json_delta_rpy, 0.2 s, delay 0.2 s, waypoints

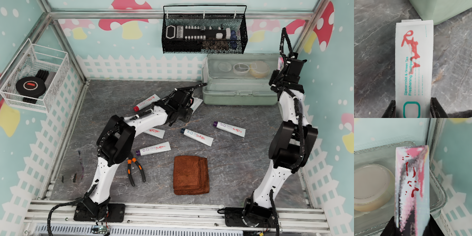R 562 -467 250, 82 -26 -51, -30 -95 0, 32. L 463 -37 89, 58 -28 -77, -45 -89 -2, 31. Camera -167 -17 970, 56 2 -83, 3 -100 0

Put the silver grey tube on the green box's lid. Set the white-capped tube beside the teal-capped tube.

{"right": {"position": {"x": 48.3, "y": -22.8, "z": -1.4}, "rotation": {"roll": -0.1, "pitch": 0.4, "yaw": 14.3}, "grip": 0.21}, "left": {"position": {"x": -3.8, "y": -47.1, "z": -31.8}, "rotation": {"roll": 1.9, "pitch": 0.4, "yaw": 3.2}, "grip": 0.21}}
